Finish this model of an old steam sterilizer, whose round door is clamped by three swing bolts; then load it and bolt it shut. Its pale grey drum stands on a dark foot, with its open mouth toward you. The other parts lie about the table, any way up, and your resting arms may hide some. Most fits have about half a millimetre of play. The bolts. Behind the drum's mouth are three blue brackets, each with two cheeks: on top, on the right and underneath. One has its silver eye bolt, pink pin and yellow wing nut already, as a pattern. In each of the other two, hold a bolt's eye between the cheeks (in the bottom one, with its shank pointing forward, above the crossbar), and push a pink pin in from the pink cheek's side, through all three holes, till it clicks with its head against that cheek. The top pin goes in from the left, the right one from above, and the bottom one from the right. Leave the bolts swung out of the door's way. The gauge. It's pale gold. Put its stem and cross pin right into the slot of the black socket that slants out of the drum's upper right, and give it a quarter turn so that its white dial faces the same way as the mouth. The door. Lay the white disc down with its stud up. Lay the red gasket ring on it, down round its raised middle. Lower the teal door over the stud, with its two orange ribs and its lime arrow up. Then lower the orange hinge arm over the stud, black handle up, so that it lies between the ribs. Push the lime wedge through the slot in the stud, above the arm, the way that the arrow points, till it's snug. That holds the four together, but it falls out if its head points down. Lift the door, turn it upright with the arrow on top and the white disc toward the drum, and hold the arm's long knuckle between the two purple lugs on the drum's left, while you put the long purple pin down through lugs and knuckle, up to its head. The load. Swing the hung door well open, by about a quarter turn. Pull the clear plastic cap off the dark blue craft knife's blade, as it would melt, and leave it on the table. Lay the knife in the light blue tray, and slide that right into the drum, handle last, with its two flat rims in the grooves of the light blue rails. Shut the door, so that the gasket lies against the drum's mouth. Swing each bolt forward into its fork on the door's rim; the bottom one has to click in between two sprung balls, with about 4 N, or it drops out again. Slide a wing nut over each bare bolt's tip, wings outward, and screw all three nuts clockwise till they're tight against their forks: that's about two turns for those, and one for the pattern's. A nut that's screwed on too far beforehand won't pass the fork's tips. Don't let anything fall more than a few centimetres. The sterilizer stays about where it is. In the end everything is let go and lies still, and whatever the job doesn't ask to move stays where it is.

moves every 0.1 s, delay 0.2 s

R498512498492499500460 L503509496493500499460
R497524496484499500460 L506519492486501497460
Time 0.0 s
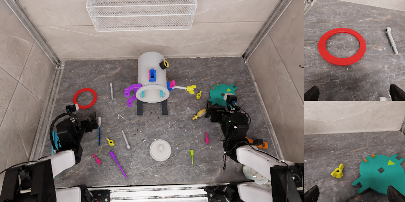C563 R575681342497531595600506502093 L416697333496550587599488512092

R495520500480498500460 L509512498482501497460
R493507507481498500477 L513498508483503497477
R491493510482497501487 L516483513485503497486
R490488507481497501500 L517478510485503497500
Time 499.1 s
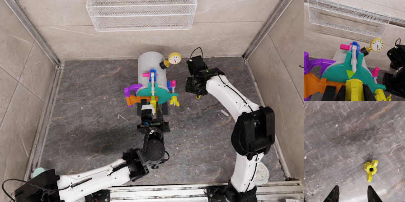C563 R552690364509593536596500474039 L499638318499500600598478501021

R503517490487505504500
R503517490487505504500
R503517489487505505500
R504517489487505505500
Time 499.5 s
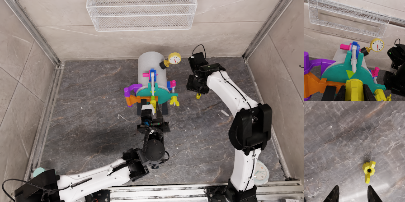C563 R554690365509595530595502468039 L499638318499500600598478501021

R503517489487505505500
R501516488489503504500
R499516488490502503500
R498515487491500502500
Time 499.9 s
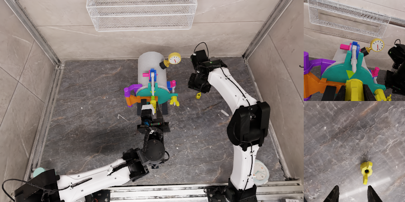C563 R555691365507597524593503462039 L499638318499500600598478501021

R497514489492500502500
R497514490493500502500
R497514490493500502500
R498512492494499501500
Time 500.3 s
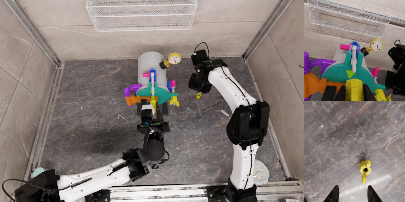C563 R556691365507597522592502461039 L499638318499500600598478501021

R499508494496499501500
R500504496
hold
hold
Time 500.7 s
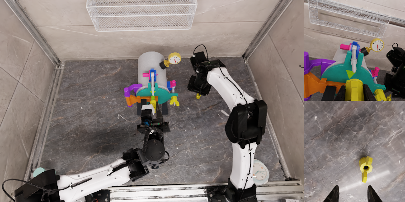C563 R555694362506598517592501461039 L499638318499500600598478501021

hold
R503501499498502500500
R505501500497503501500
R506501500495505502500
R505501502495506502500
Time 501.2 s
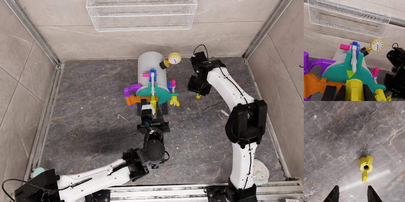C563 R555695362505599516592501461039 L499638318499500600598478501021

R505501501495507502500
R504502498494507503500
R504502497493507503500
R504502497493507503500
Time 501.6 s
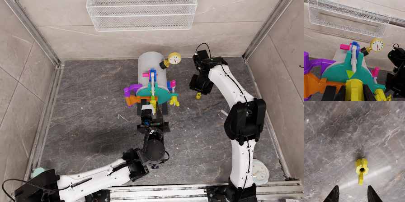C563 R557695363504599511590501456039 L499638318499500600598478501021

R505502496493507502500
R505502494493507502500
R505502496494507502500
R505502499495507502500
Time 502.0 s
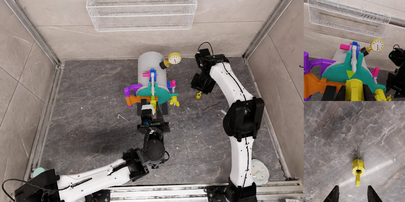C563 R559696363502600505587501450039 L499638318499500600598478501021

R504501501496506502500
R503501501497505502500
R501501499498503501500
R500501498
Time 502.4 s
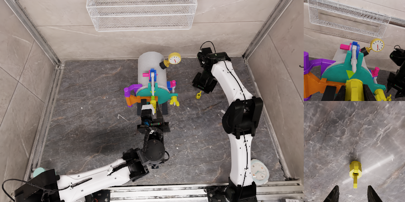C563 R561696364500600502584501445039 L499638318499500600598478501021

R499501498
R499501499
hold
hold
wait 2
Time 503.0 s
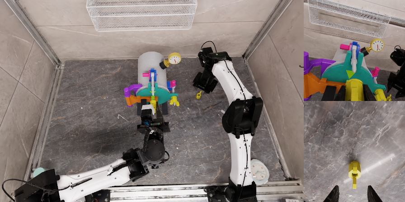C563 R561696364500600501583501444039 L499638318499500600598478501021

hold
hold
hold
hold
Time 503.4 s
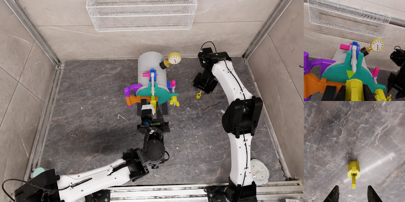C563 R561696363500600500582500443039 L499638318499500600598478501021

hold
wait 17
R499502502 L500500500500500495490
R499505505501500501500 L500499501500501490490
R500511504 L500499501500501484490
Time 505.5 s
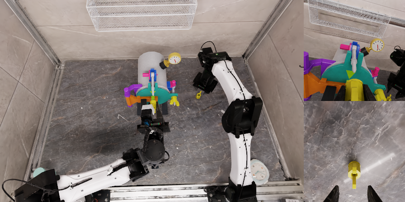C563 R561696364500600501582501443039 L499638318499500600597478501021

R501516502 L500499502500501479490
R500521500 L501499503500501475490
R501522499 L501498504500501473490
R501519500500500500500 L501498504500501472490
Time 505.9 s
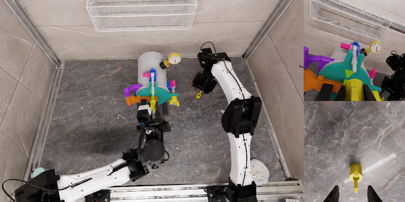C563 R561699364499600500582501443039 L499638318499500600593464501021

R501515501 L502498504500502471490
R501510502 L503499503500502479490
R501510499500500500500 L503499503500502479490
R501509499 L503499503500502477490
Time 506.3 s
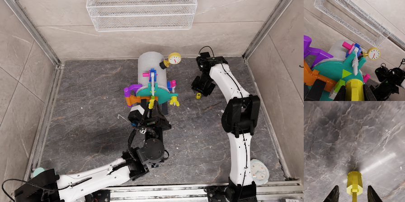C563 R561704364499600499582500443039 L499638319498500600581441502021

R501509497 L503499504500502474490
R501508497499500500500 L503500504500502472490
R501505497 L503500504500502471490
R501503499 L503499504500502471490
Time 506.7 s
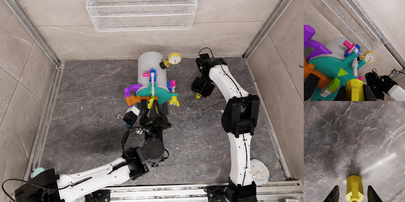C563 R561706363499600499582500443039 L499637320498500600566425501021

R501503499 L503499504501502471490
R501503499 L503498505501502471490
R501503498 L503499505500502471490
R501503498 L503499504500502471490
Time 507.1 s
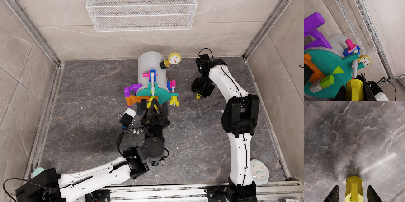C563 R561707363499600499582500443039 L499637320498499600543410500021

R501501498 L503498504500502470490
R501498500 L503500504500502471490
R501497501 L503500504500502471490
R500497501 L503500504500502472490
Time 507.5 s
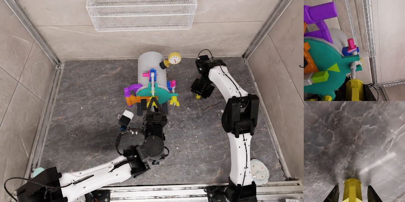C563 R561708363500600498582499443039 L499637321498498600516401499021

R500497500 L503500504500502473490
R500497500 L503499504500502475490
R500497500 L502500504500502480490
R500497500 L502500503500502485490
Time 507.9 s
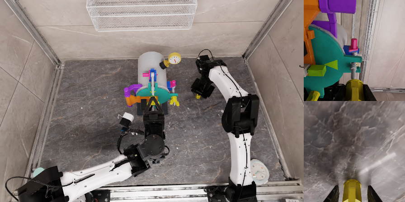C563 R561708363499600498582499443039 L499637322498498600490401498021

R500497500 L503501502500502491490
R500497500 L503501502500502495490
R500497501 L503501502
R500497501 L503501502
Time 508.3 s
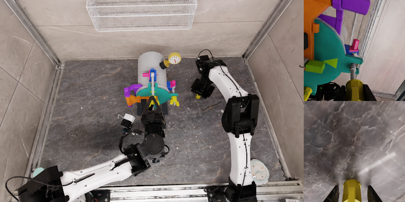C563 R561708363500600498582499443039 L499636323497498600476403498021

R500497501 L503500502
R500497501 L502500501
R500497501
R500497501
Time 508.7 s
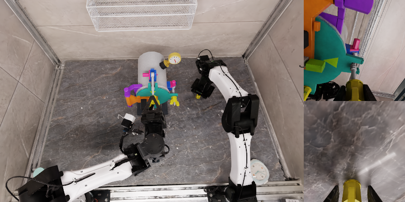C563 R561708363500600498582499443039 L500636323498498600474404498021

R500497501
R500497501
R499497501
R499498501
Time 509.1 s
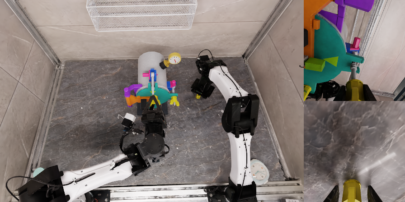C563 R561708363499600498582499443039 L500636323499498600474404498021

hold
hold
hold
hold
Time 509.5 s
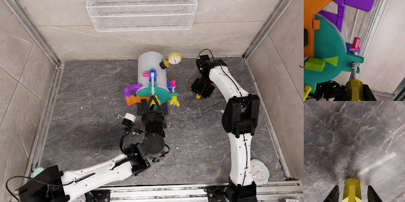C563 R561708363499600498582500443039 L500636323499498600474404498021

R500500500500499500471 L500501501
R500500500500499500471 L499502501
R500500500500499500485 L500502502
R500500500500499500490 L500502503
R500500500500500500490 L501503503
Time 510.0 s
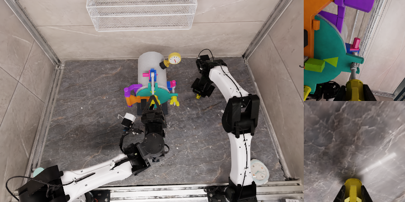C563 R561708363499600498582500443021 L500636323499498600474404498021

R500500500500500500490 L501502504
L502502504
L502501504
L503501505
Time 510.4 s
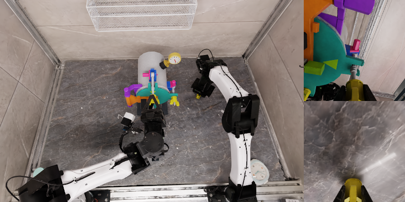C563 R561708363499600498582500443021 L499637324498498600474404498021

L503501505
R500498500 L503502506
R500496500 L503503506
R500492501 L503502507
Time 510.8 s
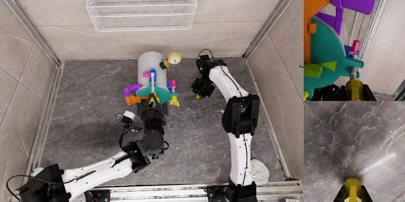C563 R561708363499600498582500443021 L499636326498498600474404498021

R500488502 L503502507
R500485501 L503502507
R500486499 L503502507
R500489497 L503503505
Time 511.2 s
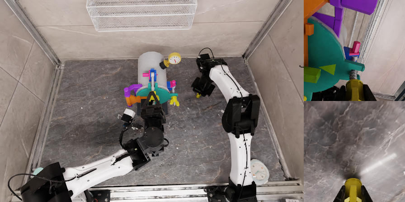C563 R561706364499600500582501443021 L499636328498498600474404497021

R500489497 L503502505
R501489498 L503502505
R501491497 L503502505
R500492498 L503502505
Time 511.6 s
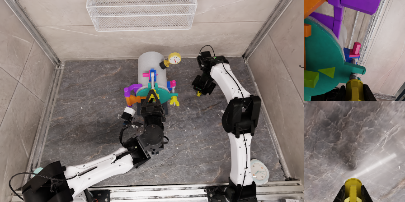C563 R561702364499600500582501443021 L499636329498498600474403498021

R500494497 L503502504
R500495498 L503502503
R501498498 L502502502
R501501497 L502502502
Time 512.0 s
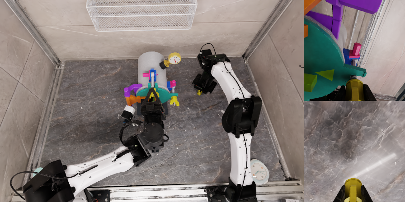C563 R561699364499600500582501443021 L499636331498498600474403498021

R500501498 L502502502
L502502502
L502502502
L501502502
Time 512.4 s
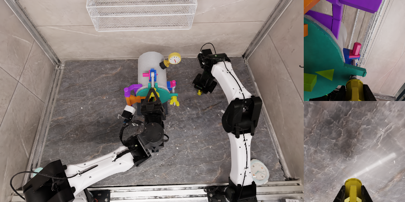C563 R561699364499600500582501443021 L499636331499498600474404498021

R501502500 L501502501
R501503500 L501502501
R500503500 L501502502
R500503500 L501502501
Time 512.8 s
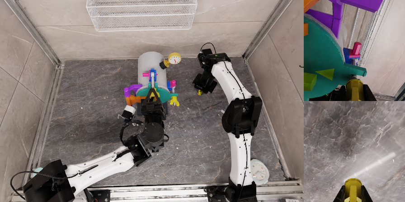C563 R561698363499600500582500443021 L500636331499498600473404498021

R500503500 L501502501
R500503500 L501502501
R499498510506499499490 L501502502
R497494519512498498490 L501502502
R494487518517496497490 L501502501
R492480514520494496490 L501502501
R488469508524493495490 L501502501
R485463509527492496490 L501502501
R486464507528492496490 L501502501
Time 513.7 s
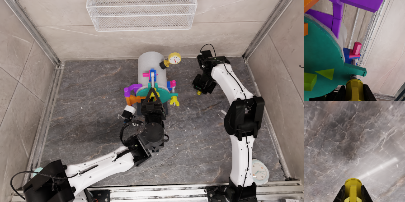C563 R560698364500600508584504446021 L500636331499498600473404498021

R488468506528493496490 L501502501
R490473502528494496490 L501502501
R491474499528495496490 L501502501
R492474496528495496490 L500502503500499500490
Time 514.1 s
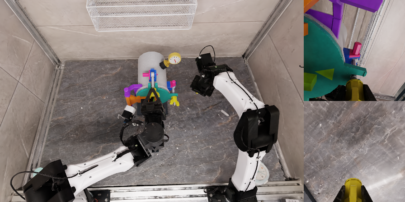C563 R556690361501596529588513455021 L500636331499498600473404498021

R493472495529496497490 L498501504
R495473493529496497490 L498501504500498522490
R496474491529497498490 L498501504500497544490
R498476490530497497490 L498501504500497562490
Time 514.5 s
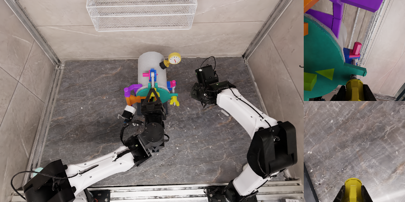C563 R554687353501589547591519463021 L500636331498498600475403498021

R498477489531498496490 L498501504500497572490
R494482488530496493490 L497501504501497577490
R489486489530495491490 L497500504501497580490
R485492487529493488490 L497500504501497581490
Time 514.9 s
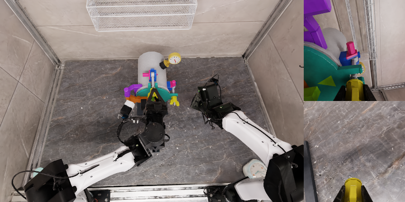C563 R553685344500577564593523472021 L500637331498498600527404499021

R483495485528493487490 L497500504501497581490
R486494481527494488490 L497500504501497580490
R489490479527495489490 L497499504501497578490
R496484487523498493490 L497499504501498560490
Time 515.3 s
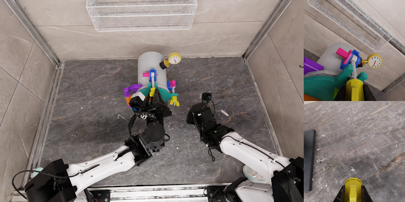C563 R548690334500564577598515488021 L500637331498498600585448501021

R499485489520499496490 L497499504501498553490
R501486491517499497490 L498499504501498547490
R502492487514499497490 L498499504501499542490
R501494487511498498490 L497499503501499536490
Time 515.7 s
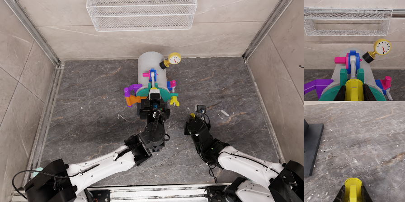C563 R546692327499553585600506497021 L500637331498499600600504502021

R502492491510499499490 L498499503501499529490
R502490496509501501490 L498499503501499520490
R502491497508501501490 L498499503500500522490
R502493496507501501490 L498499503500500524490
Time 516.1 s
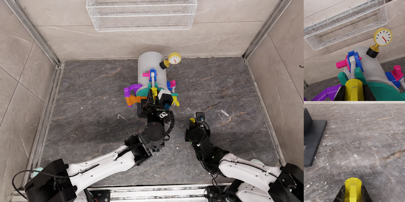C563 R546694322498549587600501502021 L499637331497498600593537503021

R503496493506500500490 L499499503500500528490
R503497493506500500490 L499499503500500530490
R503496493506500500490 L498499503500500531490
R502495496506501500490 L498500503500500525490
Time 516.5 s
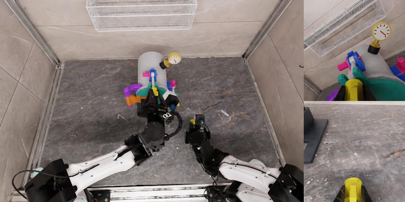C563 R546694320497548588600500503021 L499637331497498600583556503021

R502493498506501501490 L498500504500499539490
R502491500506502502490 L498500504500499554490
R503492500506502502490 L498500504500499568490
R503493500505502502490 L499500504500499575490
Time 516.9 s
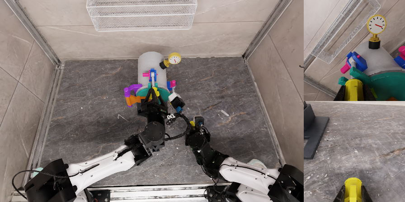C563 R546695319497547588600498505021 L499637331497498600563578503021

R503493500505501502490 L499500504500499578490
R502493501505501502490 L499501504500499580490
R501493501504501502490 L499501504500499559490
R500495501 L499501503500500538490
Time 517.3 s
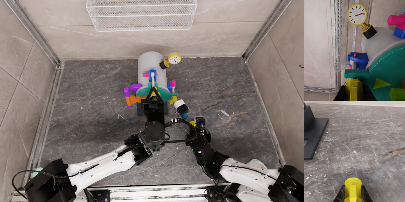C563 R547694318497545589600498504021 L499637331497498600499600502021

R499498501 L499501503500500520490
L499502503500501511490
R500502499 L499501503500501506490
R500503499 L499501503500501504490
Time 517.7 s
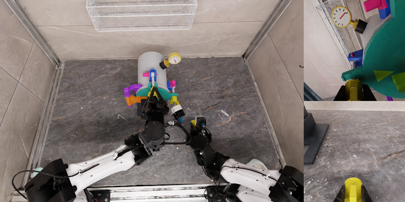C563 R547692319497542591600500503021 L499636331497498600463593500021

R500503499 L499502503500501503490
R501503499 L499501503
R501503499 L499501503
R501503499 L499501503
